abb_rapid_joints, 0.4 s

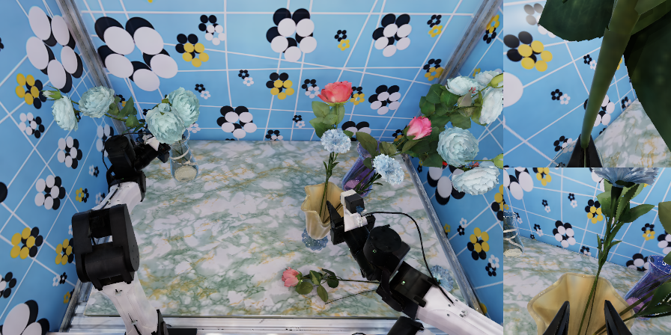R joints 43 48 30 12 26 -7, 288 -148 271, 96 27 -10, 28 -95 16, 33. L joints 14 107 72 42 50 16, 529 304 296, 80 -59 6, -54 -77 -36, 2. Camera -114 67 888, 64 0 -77, 1 -100 0
T_ROB_R: MoveAbsJ [42.8,48.2,29.8,12.4,25.9,-6.7], vmax, fine, tool0;
T_ROB_R: g_MoveTo 33.3;
T_ROB_L: MoveAbsJ [14.3,106.9,71.7,41.5,50.4,16.1], vmax, fine, tool0;
T_ROB_L: g_MoveTo 1.9;

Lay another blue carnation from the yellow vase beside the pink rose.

T_ROB_R: MoveAbsJ [40.8,61.6,31.0,36.0,33.1,0.9], vmax, fine, tool0;
T_ROB_R: g_MoveTo 33.6;
T_ROB_L: MoveAbsJ [8.5,98.4,89.9,7.7,30.6,13.6], vmax, fine, tool0;
T_ROB_L: g_MoveTo 0.0;
